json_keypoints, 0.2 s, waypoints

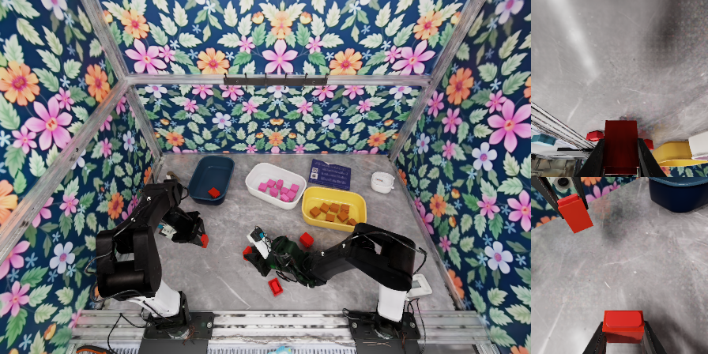R 207 101 57, 40 79 -46, 83 -53 -18, 31. L 237 266 104, -7 -40 -91, 99 -16 0, 31. Camera -152 50 875, 65 0 -76, 0 -100 0
{"right": {"points": [158.8, 6.3, 112.5, 186.2, 114.6, 61.9, 228.4, 87.6, 52.5]}, "left": {"points": [245.4, 314.3, 213.7, 262.1, 262.0, 104.0, 211.6, 270.4, 104.2]}}

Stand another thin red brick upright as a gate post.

{"right": {"points": [176.3, 21.1, 108.0, 209.2, 129.7, 67.7, 227.6, 122.0, 66.9]}, "left": {"points": [245.4, 314.4, 213.4, 247.2, 265.0, 103.6, 227.4, 268.2, 103.7]}}
